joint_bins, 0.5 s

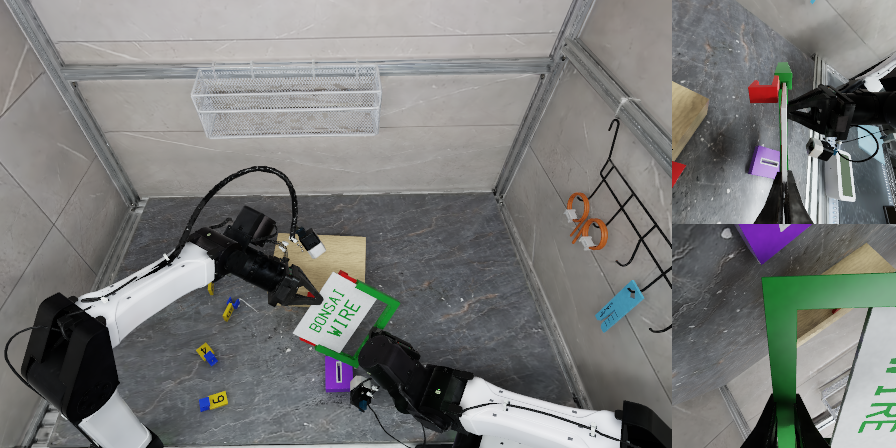R joints 59 52 22 -13 38 -110, 217 -140 131, 82 19 -54, 17 83 54, 15. L joints -32 97 77 -43 53 18, 257 -17 213, -19 -83 -53, -82 -16 55, 3. Camera -129 -58 885, 65 0 -76, -1 -100 -1

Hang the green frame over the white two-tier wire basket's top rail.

127 127 127 129 128 128 0 120 130 123 142 122 119 0
